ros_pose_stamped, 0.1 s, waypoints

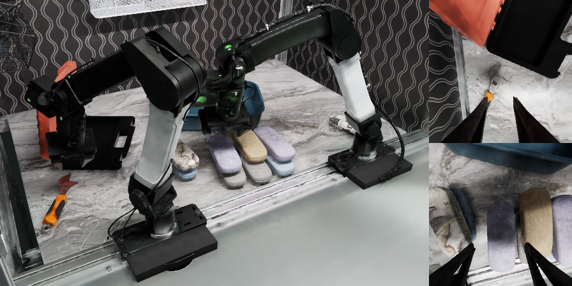R 156 60 112, 36 -11 -93, -26 -96 1, 81. L 243 430 89, 38 7 -92, -8 -99 -10, 45. Camera -608 517 667, 73 -41 -55, -48 -87 1
right_pose: {position: {x: 0.1556, y: 0.0603, z: 0.1116}, orientation: {x: 0.973, y: -0.129, z: 0.189, w: 0.030}}
right_gripper: {position: 0.0809}
left_pose: {position: {x: 0.2426, y: 0.4297, z: 0.0893}, orientation: {x: -0.979, y: 0.050, z: -0.193, w: 0.044}}
left_gripper: {position: 0.0451}

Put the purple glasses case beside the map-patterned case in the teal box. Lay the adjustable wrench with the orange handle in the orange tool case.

right_pose: {position: {x: 0.1562, y: 0.0617, z: 0.1094}, orientation: {x: 0.974, y: -0.129, z: 0.186, w: 0.031}}
right_gripper: {position: 0.0815}
left_pose: {position: {x: 0.2340, y: 0.4520, z: 0.0731}, orientation: {x: -0.965, y: 0.209, z: -0.161, w: 0.007}}
left_gripper: {position: 0.0455}
